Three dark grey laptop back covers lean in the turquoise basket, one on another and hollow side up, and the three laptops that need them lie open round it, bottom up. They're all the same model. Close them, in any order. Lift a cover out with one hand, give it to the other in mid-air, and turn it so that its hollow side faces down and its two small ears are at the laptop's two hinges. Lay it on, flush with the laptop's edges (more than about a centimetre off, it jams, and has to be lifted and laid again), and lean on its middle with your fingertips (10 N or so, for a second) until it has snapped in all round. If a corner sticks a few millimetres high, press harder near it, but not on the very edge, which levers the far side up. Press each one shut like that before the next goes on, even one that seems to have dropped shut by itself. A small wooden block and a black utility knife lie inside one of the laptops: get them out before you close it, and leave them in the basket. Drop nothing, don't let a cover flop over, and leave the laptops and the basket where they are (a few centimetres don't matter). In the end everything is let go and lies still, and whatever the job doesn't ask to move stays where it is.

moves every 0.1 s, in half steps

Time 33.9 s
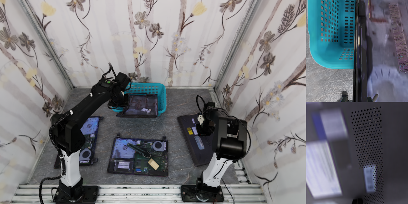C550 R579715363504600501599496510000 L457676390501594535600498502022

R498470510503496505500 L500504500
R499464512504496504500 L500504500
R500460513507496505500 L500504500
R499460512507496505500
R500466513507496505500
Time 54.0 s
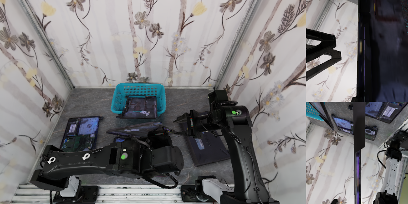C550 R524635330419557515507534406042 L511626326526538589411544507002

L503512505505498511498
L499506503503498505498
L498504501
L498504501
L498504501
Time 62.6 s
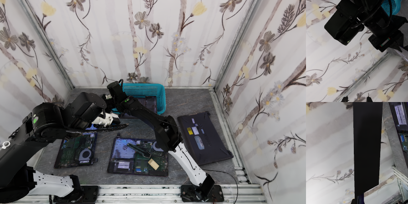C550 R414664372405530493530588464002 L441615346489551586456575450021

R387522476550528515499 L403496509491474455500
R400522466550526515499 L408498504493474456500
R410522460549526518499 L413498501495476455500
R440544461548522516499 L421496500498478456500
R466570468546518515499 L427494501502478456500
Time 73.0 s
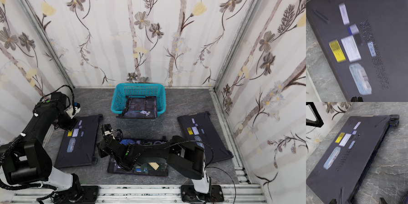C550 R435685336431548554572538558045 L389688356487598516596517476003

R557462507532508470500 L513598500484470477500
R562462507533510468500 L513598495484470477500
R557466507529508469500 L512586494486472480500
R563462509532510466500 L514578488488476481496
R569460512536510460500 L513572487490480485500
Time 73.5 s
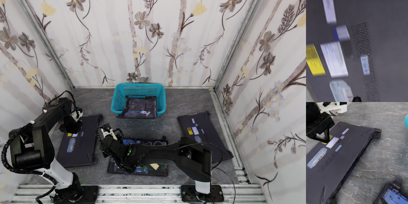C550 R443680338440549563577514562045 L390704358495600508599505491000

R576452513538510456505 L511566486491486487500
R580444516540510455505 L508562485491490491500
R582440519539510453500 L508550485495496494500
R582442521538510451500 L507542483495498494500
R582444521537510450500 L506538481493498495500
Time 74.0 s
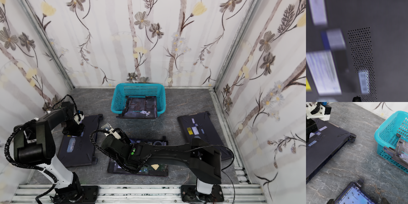C550 R454673341455548575577479560050 L391712358498600507600503496000

R581440522537510450500 L506538481493498495500
R581436522537510450500 L506540477491500496500
R582434524536512451500 L508538476491500496500
R584436525536512451500 L506530477491500496500
R587438525535514449500 L506526477491500496500
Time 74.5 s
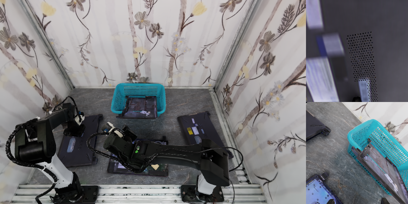C550 R465665344469543585567446552050 L391715359498600508600503496000

R588440527534514447505 L508526476491500496500
R590444526531514446505 L507526474491500496500
R591446530530516444500 L507524474489500496500
R594448531530516444500 L507522474489500496500
R592452527528518445500 L507520474489500496500
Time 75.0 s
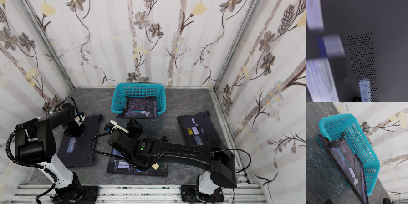C550 R477656349484535592547421538054 L391715359498600508600503496000

R591460525526518444500 L507520474489500496500
R582472521521516449500 L507520474489500496500
R573480517518516455500 L507520474489500496500
R564482512515514463500 L507520474489500496500
R557480511514514470500 L507520474489500496500
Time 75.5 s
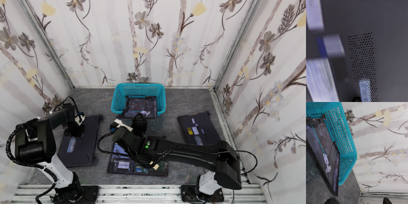C550 R486652352496528596525407528054 L391715359498600508600503496000

R549482509512512478500 L507510474489500496500
R541484506510512488500 L507500474489500496500
R533486503508510494500 L507488474489500496500
R530488501507510496500 L507478474489500496500
R530490501506510499500 L507470474489500496500
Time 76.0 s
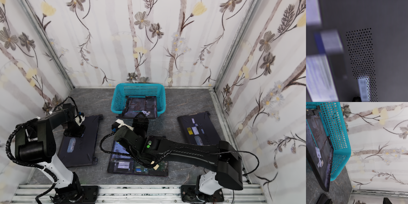C550 R488651353499525597518405525054 L391715357498600506600502496000

R530490501506510499500 L506466481494500496500
R525492501504508500500 L504464489
R516494501503506501500 L502462495
R507498501 L502458495
L501454497
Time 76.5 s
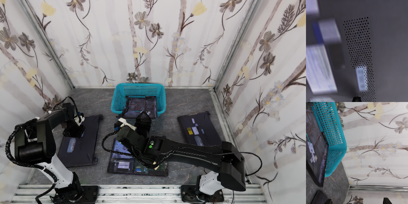C550 R492649353503523597519404522054 L391713356499600503600501497000

R500504500 L502454495
R500504500 L502462495
R500504500 L502468495
R500504500 L502472495
R499504498 L500474496
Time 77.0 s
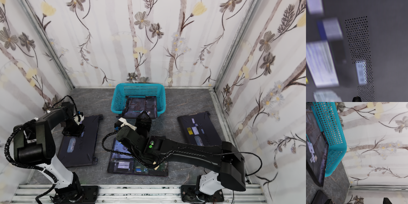C550 R492650353503523597520405522054 L391711356499600503600501497000

R497504499 L501474497
L501474497
L501476497
L501486497
L501496497
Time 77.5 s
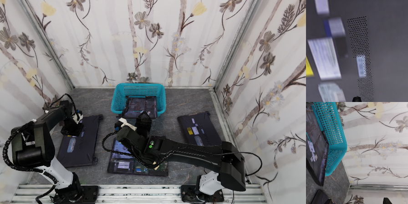C550 R492650353503523597520404522054 L391708356499600505600501497000

hold
hold
hold
hold
L506496508500500500514
L513492513500500500505
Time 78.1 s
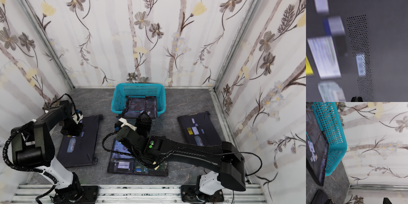C550 R492650353503523597520404522054 L391707356499600505600501497005

L530484528
L542480535499500498500
L566470550500498496507
L577464555500494496507
L590456562500492496507
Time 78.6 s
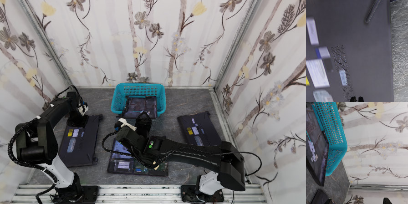C550 R492650353503523597519404522054 L401698367500599510600501494005

L596452561500490496505
L599456558500488496507
L600460552498486496505
L602462551500486496506
L600462552501484497500
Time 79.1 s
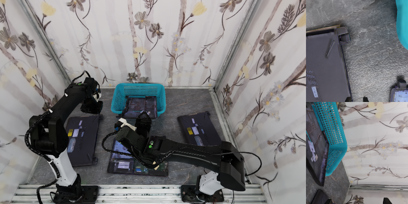C550 R492650353503523597519404522054 L422685383503598518600498496015

L601462550504484498506
L602462547505484497500
L605478530503486501506
L608494515497486504500
L592516496492488506500
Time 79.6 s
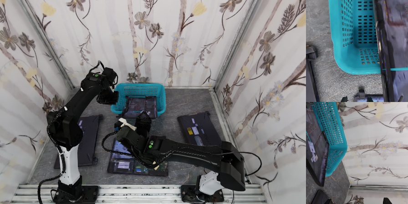C550 R492650353503523597520404522054 L446675392506597524600495498023

L576528486490488507500
L547532483488488508500
L532528488493490508500
L514522497495490507500
L504520498496492506500
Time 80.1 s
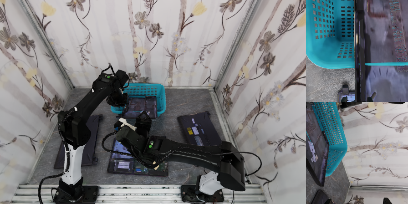C550 R492650353503523597520405522054 L456677389504598520600496501023

L499518503498494505500
L499520503499496507500
L499520503499496507500
L499520503499498507500
L502518504
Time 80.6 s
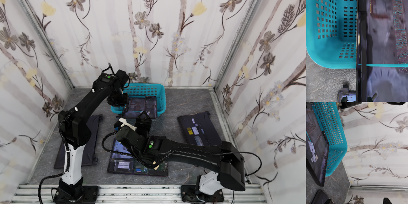C550 R492650353503523597520405522054 L455678389502598521600497503023

L501518502
L501514502
L501506502
L502500504
L502498504
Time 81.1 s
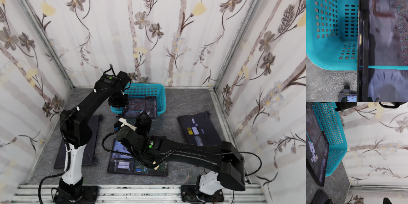C550 R492650353503523597520405522054 L455680389500598520600499504023

hold
hold
hold
L501510502
L499522503
L500536504500498500500
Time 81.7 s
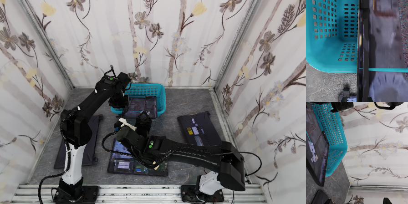C550 R492650353503523597520405522054 L455683389500598518600500504023

L499538507
L501526506
L500516504505498497500
L501504502507498496495
L502496499507500496495
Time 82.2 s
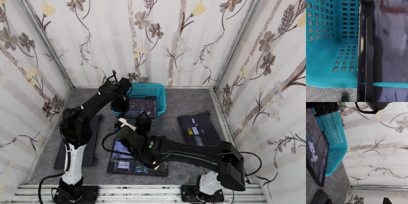C550 R492650353503523597520405522054 L455691390499598518600500504020

L498494492
L497492490
L496492488500500500490
L498490487497500499490
L495490487497500499495
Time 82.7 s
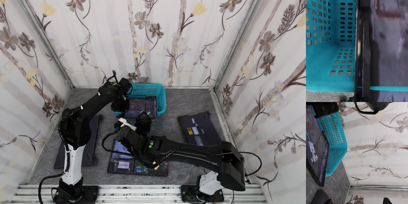C550 R492650353503523597520405522054 L456691391500598521600499504008

L494490483
L492490484
L495490485
L496492488497500499493
L498494492497500499493
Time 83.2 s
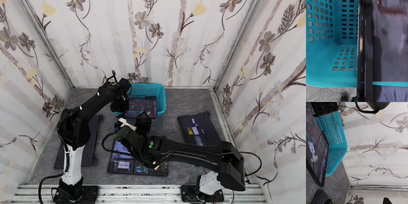C550 R492650353503523597520405522054 L455691389500598520600499504002

L498496496
L501496497
L501496497
R498502501 L504496498
R497502499 L502494499
R487508497497500499500 L502490499
R478512496 L502486499
R461524493492500497500 L502472499
R451536487487500496500 L504458498
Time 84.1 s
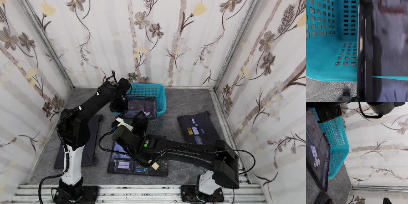C550 R487651354503525597520405524054 L455689387499599517600500504002

R442542482484500495500 L503440496
R445548481483500493500 L507424501510500497498
R459546481485502492500 L509410504520500495498
R469542482485502492500 L512400501528502493498
R483532484488502495500 L506392499538502496498
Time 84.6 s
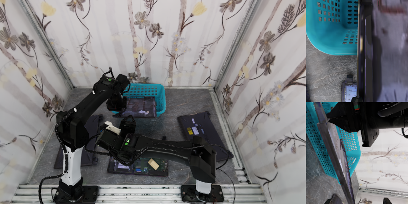C550 R474658352504533594518407532054 L454678382499599516600500503002

R495522487491500496500 L504390507546504497498
R503518487495500494500 L500408518545502500498
R504512489497500495500 L493432535547504505498
R503510492 L490452550547504510498
R503508492 L490460555547506512498
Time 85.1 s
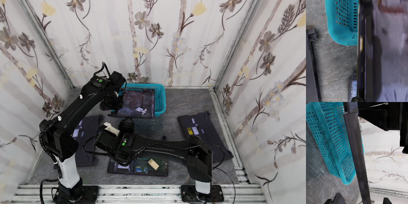C550 R474660351504535594518408534054 L451667377496595530600504500002

R504506494 L498456553546508510498
R505508493 L506454546545510509498
R505508493 L508454538541510506498
R504508494 L509456536538508505498
R503506496 L509458536534506505498
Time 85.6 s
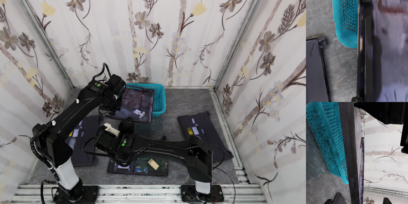C550 R474660351504535594517408534054 L449665376492592538599512494002

R504504498 L509462536531504504498
L510466538530504503498
L511468539529502499498
L511466544528500497498
L513464547529500496498
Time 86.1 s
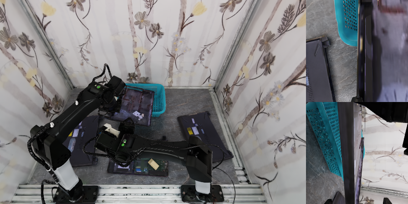C550 R474661350505535593516408534054 L448665374489591539598515492002

L515464546529500496498
L515466546529500494498
L515468542526498494498
L514474536521498494498
L513480529517500494498
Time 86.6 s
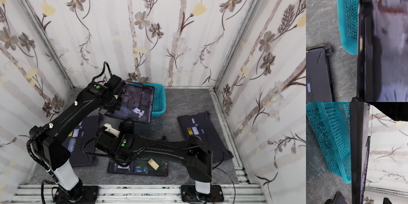C550 R474661350505535593516408534054 L449662378489588546598516493002

L511486521512500494498
L510490515509500495498
L505494506
hold
hold
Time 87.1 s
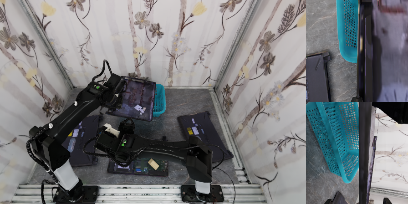C550 R474661350505535593516408534054 L450660380491586551599514494002

hold
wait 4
R502500508
R503502514499500498500
R504506534
R503508550
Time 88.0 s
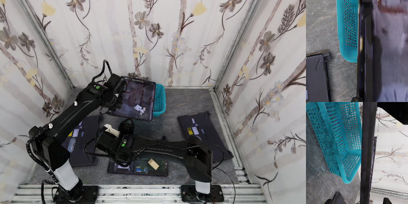C550 R474662352505535593514407534054 L450660380491586551599514494002

R502506544
R498502544500498504490
R490502539498496505490
R491504540498496505495
R493502539498496505500
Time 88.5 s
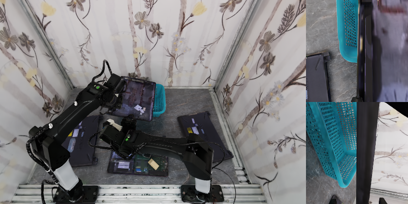C550 R476663359507534594515407533045 L450660380491586551599514494002

R492506533497496504488
R491506527497496504488
R490506525497496504494
R491508527
R491510527497496504484
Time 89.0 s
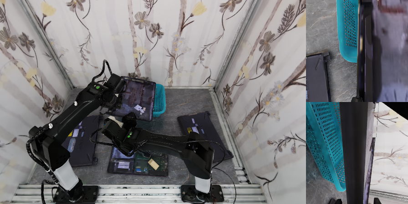C550 R476663363506534594515407533031 L450660380491586551599514494002

R492512524496496502484
R491512518496496502473
R491510513496496502481
R490506512499498503491
R492506511499498503491 L500504500
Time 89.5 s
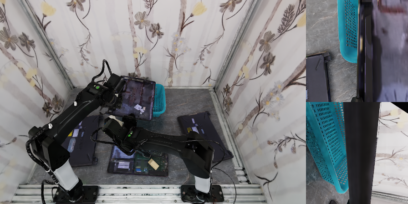C550 R476664364506535594515407533010 L450660380491585552599514495002

R492506511499498503491 L500504500
R492506511
R492506511 L502504499
R494506510 L504504498
R496504506 L505504497
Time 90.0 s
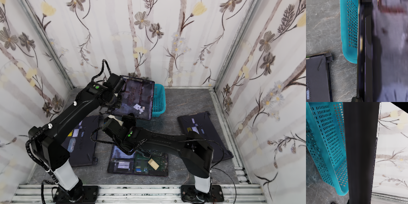C550 R475664365505534594516407533010 L449660381489585552599515495002

R498504505 L507504496
R500504504 L509504495
R502504504 L509504495
R502504504 L509504495
R501504502 L509504495
L508504494
L506506495
L506504495
L506504495
L506504495
L506504495
L506504495
L506504495
L506504495496502497520
L506504495496502497520
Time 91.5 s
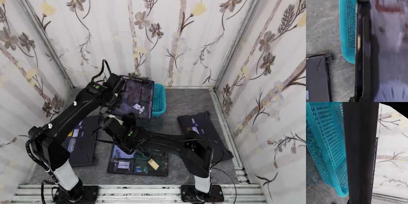C550 R475666366505536593515408535010 L450660380492586551599513494014

L504498496497502499515
R499480489 L488488504502496504500
R502464486507502505491 L475470508505492509500
R505460488510504506491 L471460508505488511500
R518464482510504502491 L470458506505488513500
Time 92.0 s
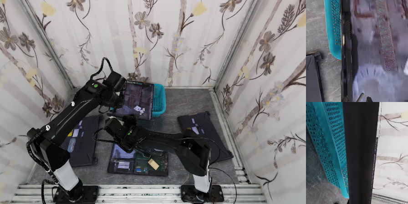C550 R475670367504539592512408538010 L455654378500586551599507488021

R528468477511506499491 L469468505501488515500
R554476470512508494491 L465488506497486517500
R571486468512512489491 L462500510497486517500
R597486462512514489491 L462510513498486519500
R614478460514518493491 L463514516500486518500
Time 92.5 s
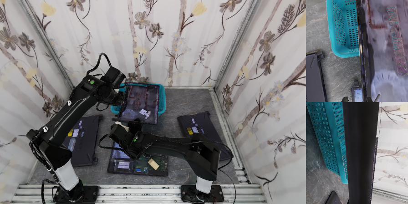C550 R485670360508537593506407536010 L456649376500586550599507488021

R622458467511520512491 L467516519501488515500
R621442477508522529491 L468516521501490515500
R604434488503522546491 L472518521501494515500
R590442492498520550491 L476522519500500513500
R580458491491516549491 L484528517500510513500
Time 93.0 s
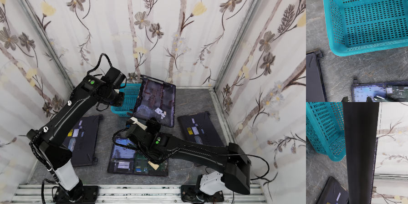C550 R505657355510535593530410531010 L457650375502587548599507485021

R572474484484510548491 L489536514499520512500
R572486475480508548491 L496534511500532509500
R576488468475508548491 L503524510504538504500
R578494463473508548491 L506518508508544503500
R575496462473508548491 L506522508509546500500
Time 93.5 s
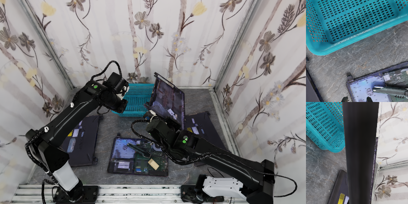C550 R521650350503546589559428535010 L462658370515591540591503459021

R566494462473508548491 L507528510509548500500
R560492463473508549491 L505532511511548499500
R553484464474510551491 L507534510511548499500
R550474461478510554491 L507536510513548498500
R544466460482510554491 L509536509513548495507
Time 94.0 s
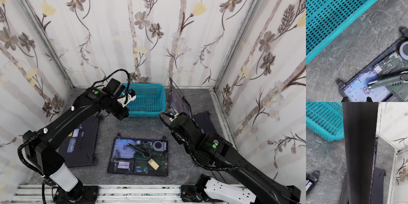C550 R536646343496556583580453536010 L468665365532590529571497430023

R543468456483508551491 L508540507513548495507
R528476461485506541491 L506540504513548495507
R516482470488502533491 L508540503513550495500
R501488479489498523491 L507542501514550493506
R494490488494498519491 L506546499514550493505
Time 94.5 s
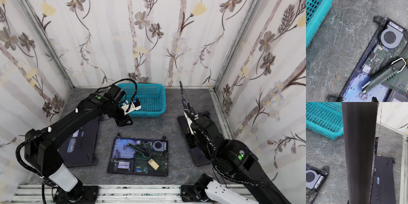C550 R544643336490560579590472533010 L473674359547587514543492410033

R488488495496498513491 L504552496513548491506
R486484498500496513491 L505554493513550491500
R486482503502496513491 L506558490512550489506
R484480504504496512491 L506562490512550489505
R485482505503498510491 L507572487511550490507
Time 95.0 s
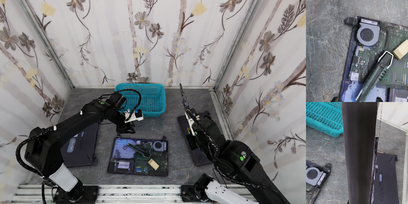C550 R545644335489561578591475533010 L478681352558581499509492401042

R483482506503498510491 L506580486509550491505
R486484507502498508491 L505586479508550489506
R488488506503498505491 L505586475508550489500
R489492505 L503584471508548489506
R494492505 L505580470509548487500
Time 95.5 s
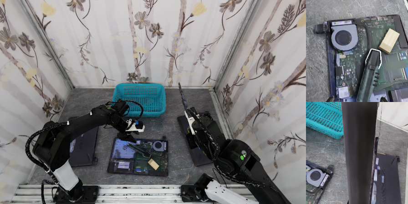C550 R543643335487561578591477534010 L481693345563576481477495403051

R496492504 L503572471508542489500
R497494504 L499564476506534490500
R499496503 L494554483505526493500
L489550488503520496500
L486544494500512500500
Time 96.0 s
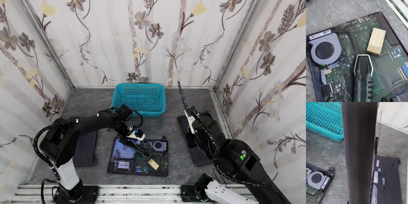C550 R543642336486560579591478534010 L484699340564571470457502410052

L483540497500506504500
L481536498498500505500
L480534501497498508500
L480532501496498509500
L479530504497498508500
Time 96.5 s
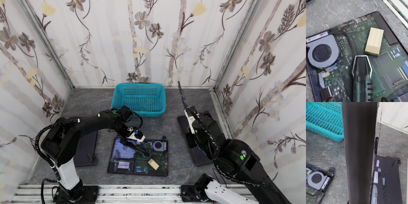C550 R543642336486560579591478534010 L484700339564570469454503411052

L481528503497496508500
L485524501497496508500
L488514506500496504500
L492508511
L493506508
